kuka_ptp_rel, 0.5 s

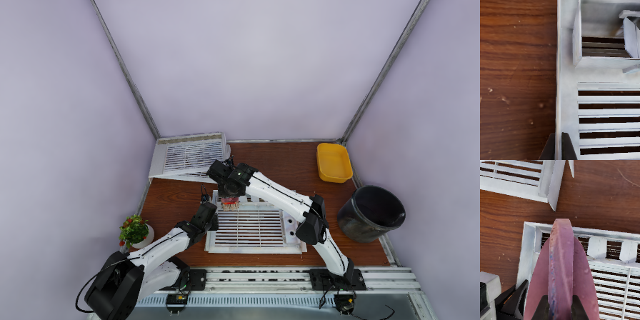R joints 59 129 133 -72 16 50, 299 112 181, 39 15 -91, 13 -99 -11, 18. L joints -31 62 21 -14 -13 -28, 239 204 40, 58 -9 -81, -2 -99 10, 5. Camera -112 53 891, 63 2 -78, 0 -100 -2

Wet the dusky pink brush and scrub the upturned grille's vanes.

R: PTP_REL {A1 -1.40, A2 -14.47, A3 -16.04, A4 1.41, A5 4.07, A6 1.40}
R: GRIP(0.0)
L: GRIP(0.0)
